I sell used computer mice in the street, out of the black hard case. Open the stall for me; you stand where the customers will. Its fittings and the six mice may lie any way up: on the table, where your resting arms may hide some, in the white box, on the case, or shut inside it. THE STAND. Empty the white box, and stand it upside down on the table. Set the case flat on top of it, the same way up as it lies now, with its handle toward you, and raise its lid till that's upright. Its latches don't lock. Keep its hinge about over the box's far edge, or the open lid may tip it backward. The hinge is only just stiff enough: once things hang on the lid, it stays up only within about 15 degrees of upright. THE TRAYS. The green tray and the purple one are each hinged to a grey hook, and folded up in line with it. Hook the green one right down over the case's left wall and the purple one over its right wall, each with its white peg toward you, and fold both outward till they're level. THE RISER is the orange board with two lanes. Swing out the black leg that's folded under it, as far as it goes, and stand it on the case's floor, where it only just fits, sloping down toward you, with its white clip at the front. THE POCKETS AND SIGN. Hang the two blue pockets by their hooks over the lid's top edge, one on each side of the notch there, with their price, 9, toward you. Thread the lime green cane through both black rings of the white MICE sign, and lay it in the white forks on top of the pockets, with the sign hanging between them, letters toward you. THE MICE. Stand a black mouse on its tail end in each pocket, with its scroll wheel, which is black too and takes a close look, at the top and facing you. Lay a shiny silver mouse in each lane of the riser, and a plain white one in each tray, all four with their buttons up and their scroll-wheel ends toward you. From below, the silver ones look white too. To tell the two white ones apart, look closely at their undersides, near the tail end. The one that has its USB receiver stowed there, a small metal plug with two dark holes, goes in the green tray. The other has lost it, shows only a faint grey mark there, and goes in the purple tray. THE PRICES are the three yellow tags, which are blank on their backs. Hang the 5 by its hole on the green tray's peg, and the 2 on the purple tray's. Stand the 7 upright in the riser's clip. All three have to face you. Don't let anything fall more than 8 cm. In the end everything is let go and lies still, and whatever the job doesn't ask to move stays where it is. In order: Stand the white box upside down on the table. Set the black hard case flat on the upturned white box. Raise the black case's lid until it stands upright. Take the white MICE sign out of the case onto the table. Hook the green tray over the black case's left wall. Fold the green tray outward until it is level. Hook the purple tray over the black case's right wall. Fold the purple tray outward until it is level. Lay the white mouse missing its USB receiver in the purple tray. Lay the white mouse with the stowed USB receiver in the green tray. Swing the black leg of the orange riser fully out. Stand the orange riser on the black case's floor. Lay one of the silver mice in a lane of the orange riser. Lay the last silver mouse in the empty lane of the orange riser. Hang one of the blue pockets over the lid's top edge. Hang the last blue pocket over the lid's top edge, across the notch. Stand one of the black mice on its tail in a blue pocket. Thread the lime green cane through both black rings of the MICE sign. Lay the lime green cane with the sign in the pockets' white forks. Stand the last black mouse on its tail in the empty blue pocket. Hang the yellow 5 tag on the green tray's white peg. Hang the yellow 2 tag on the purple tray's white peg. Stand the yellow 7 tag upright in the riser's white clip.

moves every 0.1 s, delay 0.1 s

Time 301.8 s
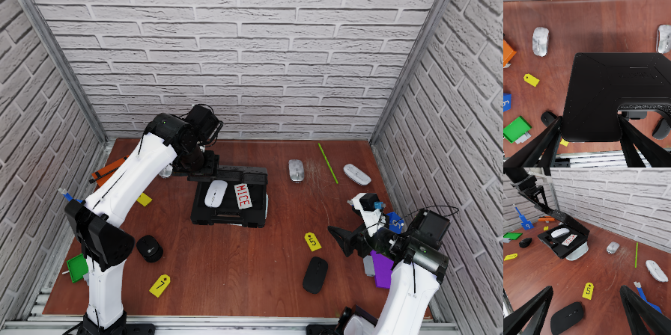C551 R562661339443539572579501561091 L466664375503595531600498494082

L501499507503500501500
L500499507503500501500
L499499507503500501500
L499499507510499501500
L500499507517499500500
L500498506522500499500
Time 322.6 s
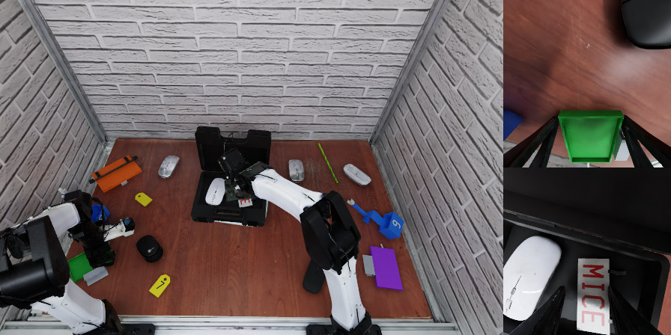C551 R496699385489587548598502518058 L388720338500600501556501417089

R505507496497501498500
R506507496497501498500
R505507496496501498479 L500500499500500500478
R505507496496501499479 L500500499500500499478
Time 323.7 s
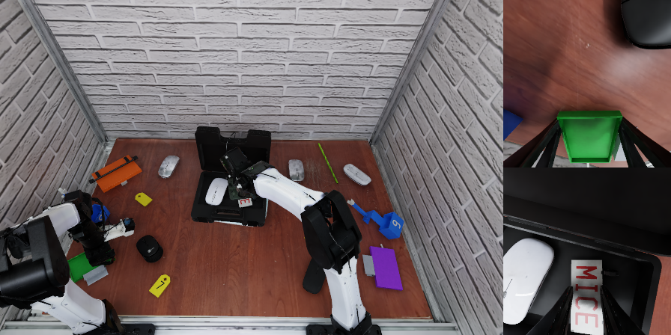C551 R498699386491587548599501517038 L388720338500600500556500417077

R499471495 L501455500
R499472498 L499458503
R498474504503501500500 L500471502
R498480506505501501500 L502486497
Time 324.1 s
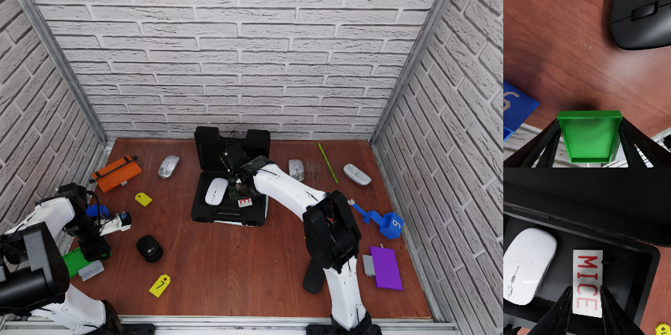C551 R498697382491591541598502518038 L387712339500600501556501417077

R498481508506501501500 L502492497
R497480511507501502500 L500492500
R496480511508501502500 L500492502
R497481511507501502500 L499492503
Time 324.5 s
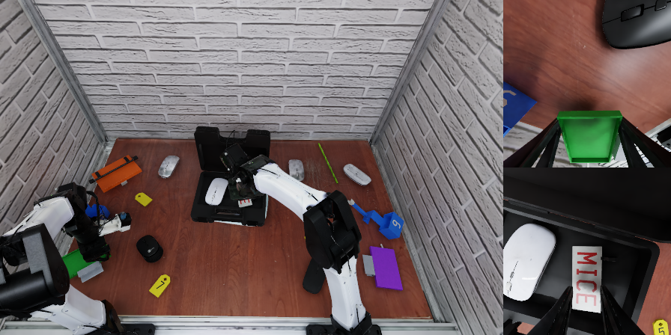C551 R498697381491591540598502519038 L388711337501600499556499417077

R498483510507501501500 L499492504
R498485508506501501500 L499494503
R499489506505501501500 L499497502
R499492503503501501500
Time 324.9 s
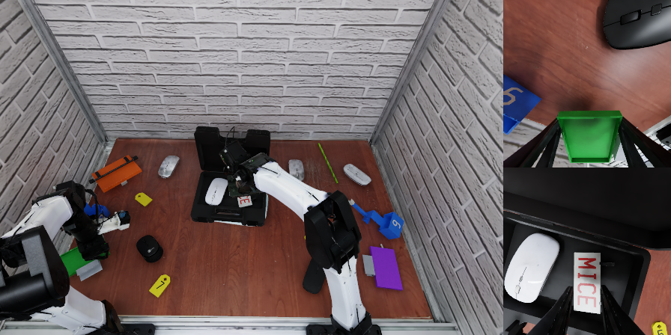C551 R498694383491590543598501518038 L388709338500600500556500417077

R499493501
R499494499
R499494499
R499495499
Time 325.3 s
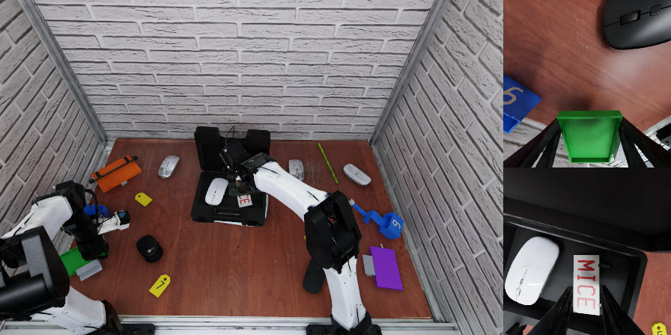C551 R498694384491589545599501517038 L388709338500600500556500417077

R499497499
hold
hold
hold
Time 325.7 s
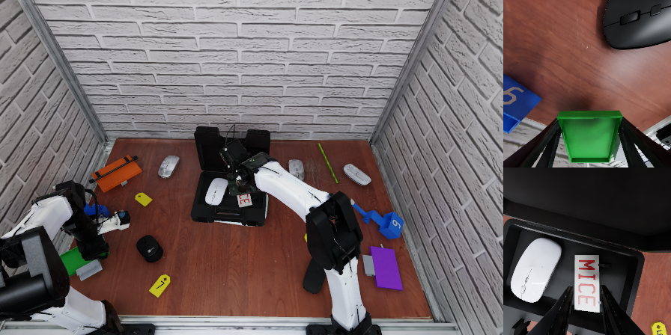C551 R498692384491588546599502517038 L388709338500600500556500417077

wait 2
R500501500499499500520
R500501500499499500520
R500501499500499500511
hold
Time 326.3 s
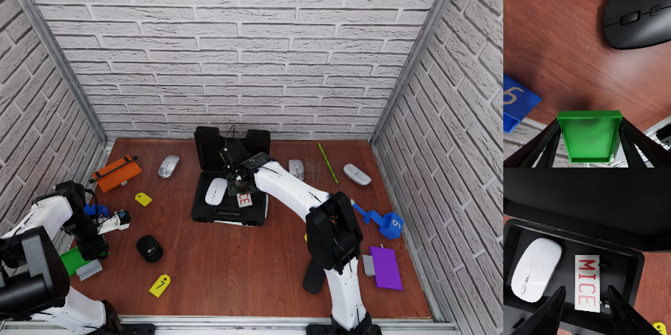C551 R498692384491588546599502517057 L388709338500600500556500417077

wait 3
R500502499
R501502499
R501502499
R501502499
R501502499
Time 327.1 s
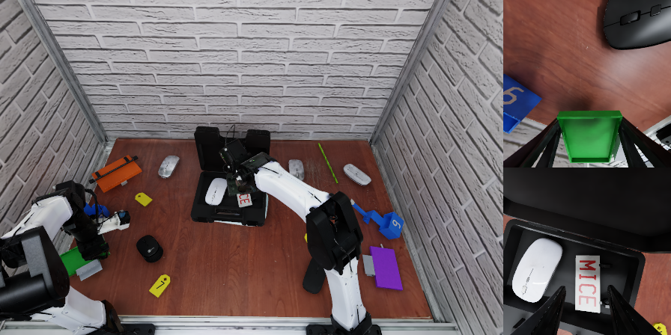C551 R497692384490588546598502518057 L388709338500600500556500417077

hold
hold
hold
hold
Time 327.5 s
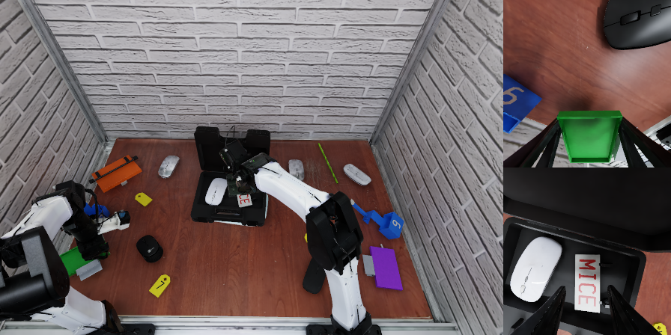C551 R498693384490589545598502518057 L388709338500600500556500417077

hold
R502500492
R503500484
R502506489
R497509499
R495514508
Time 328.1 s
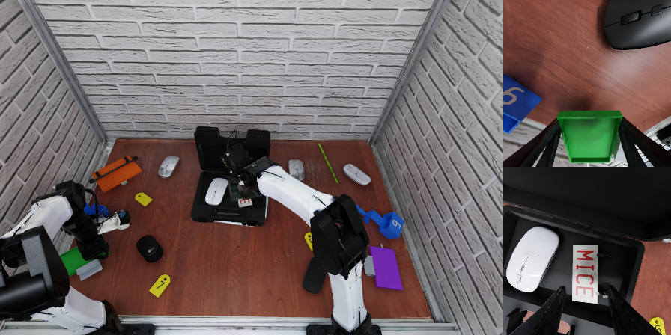C551 R499693380490589545598501519057 L388709338500600500556500417077

R496516507
R498520507
R499523506498502498500
R499526506497502498500
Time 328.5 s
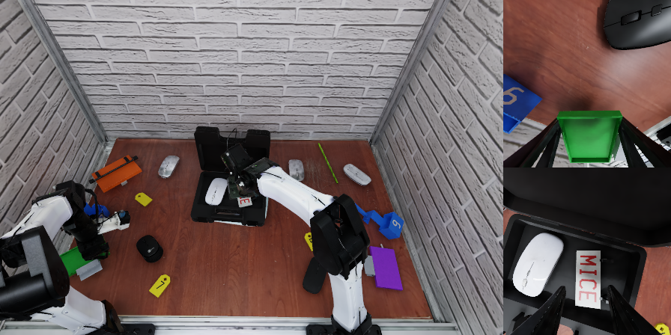C551 R498692382488587548598503519057 L388709338500600500556500417077

R499529505497502497500
R500530506497501497500
R500528505497501498500
R501525504497501498500
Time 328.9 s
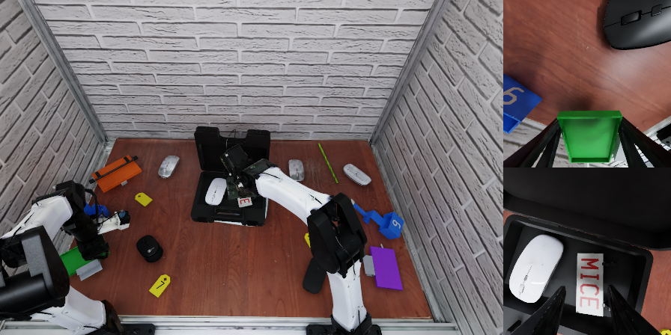C551 R497695383488587548598504519057 L388709338500600500556500417077

R501523503496501497500
R501522502496501497500
R501522502496501497500
R501520502497501498500
